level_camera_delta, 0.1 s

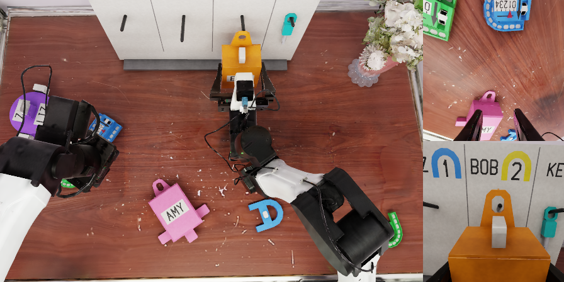R 70 681 331, -2 -14 99, 100 -3 2, 82. L -211 718 135, 18 97 18, 53 -25 81, 35. Camera 859, 1 97 24, 100 -1 0

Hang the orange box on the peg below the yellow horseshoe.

R500502509500500501459 L500500500500500500501
